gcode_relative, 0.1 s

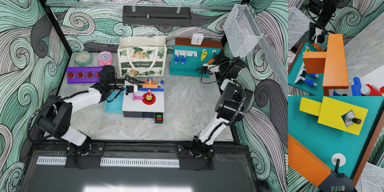R 506 -463 225, 98 6 -17, 15 30 94, 27. L 281 -4 250, 11 -99 -13, -68 2 -73, 17. Camera -194 -12 931, 51 0 -86, 1 -100 1

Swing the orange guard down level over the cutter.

T1 G91 G1 X-0.1 Y0.0 Z0.4 A0.0 B0.0 C0.0 S0.0
T2 G91 G1 X-1.7 Y-0.5 Z-9.0 A0.2 B-5.4 C0.1 S15.6
